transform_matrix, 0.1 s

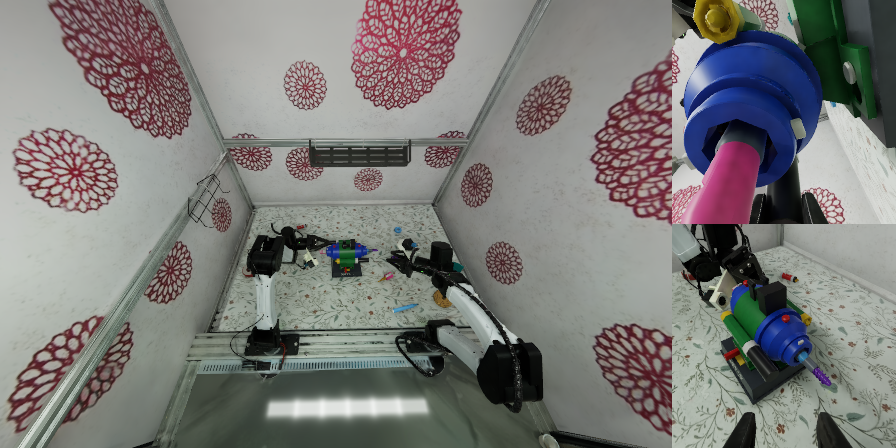R 268 -168 191, 53 77 -36, 82 -57 0, 35. L 401 101 106, 3 -100 0, 35 1 -94, 21. Camera -137 65 878, 65 -1 -76, -2 -100 0
right matrix: 0.204 0.822 0.531 0.268 0.293 -0.569 0.768 -0.168 0.934 -0.001 -0.357 0.191; gripper: 0.035
left matrix: -0.935 0.354 0.034 0.401 -0.033 0.009 -0.999 0.101 -0.354 -0.935 0.003 0.106; gripper: 0.021

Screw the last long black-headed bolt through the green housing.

right matrix: 0.204 0.822 0.532 0.268 0.293 -0.569 0.768 -0.168 0.934 -0.001 -0.357 0.191
left matrix: -0.934 0.356 0.032 0.401 -0.031 0.008 -0.999 0.101 -0.356 -0.934 0.004 0.106; gripper: 0.009
